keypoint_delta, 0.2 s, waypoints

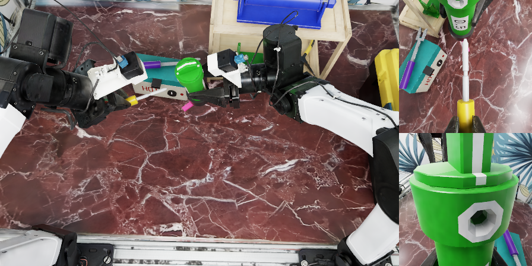R -6 607 377, -99 16 -2, -5 -19 98, 40. L -140 570 318, 54 79 28, 32 12 -94, 15. Camera 822, 1 91 41, 100 -1 0

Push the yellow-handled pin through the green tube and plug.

R500501500498491539501506461 L504492505503490519513492491
